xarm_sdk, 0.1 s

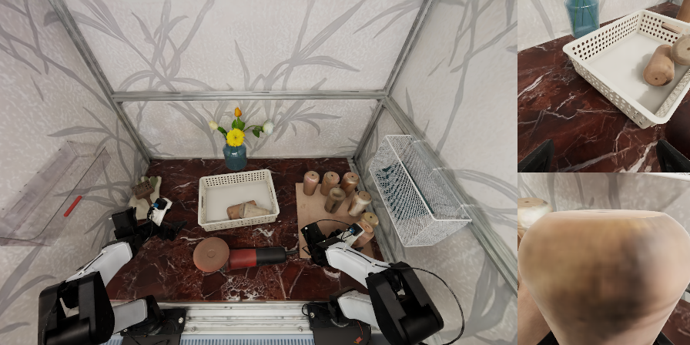R 211 -399 103, 37 -86 -35, -90 -42 8, 59. L 329 274 127, 69 -55 -48, -62 -78 1, 95. Camera -91 -45 878, 64 -1 -76, -4 -100 -1
right.set_servo_cartesian([211.1, -398.6, 103.1, 166.9, -68.9, -52.9])
right.set_gripper_position(532)
left.set_servo_cartesian([328.5, 273.5, 126.9, 179.2, -61.6, -37.7])
left.set_gripper_position(849)

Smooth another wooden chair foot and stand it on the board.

right.set_servo_cartesian([217.8, -414.9, 110.2, 181.8, -78.0, -72.7])
right.set_gripper_position(173)
left.set_gripper_position(846)
